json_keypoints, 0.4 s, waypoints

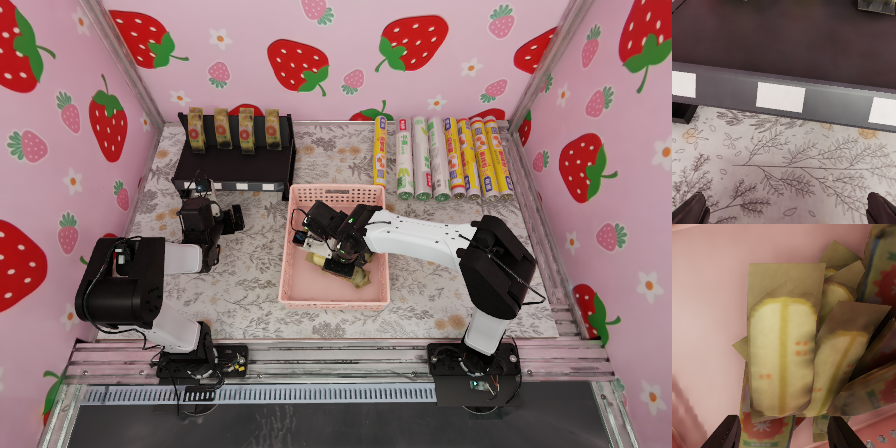R 219 -6 77, 24 12 -96, 93 -31 19, 54. L 378 318 61, 85 9 -52, 11 -99 1, 94. Camera -167 -3 889, 51 1 -86, -1 -100 -1
{"right": {"points": [190.6, -20.7, 193.1, 185.0, 5.0, 70.4, 253.5, -17.7, 84.5]}, "left": {"points": [276.0, 307.1, 123.3, 384.4, 261.5, 61.7, 371.8, 374.4, 60.6]}}

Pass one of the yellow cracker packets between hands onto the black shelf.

{"right": {"points": [197.3, -19.6, 178.4, 191.8, 6.2, 55.6, 260.3, -17.1, 69.8]}, "left": {"points": [276.1, 307.1, 123.4, 384.5, 261.5, 61.8, 371.9, 374.4, 60.7]}}
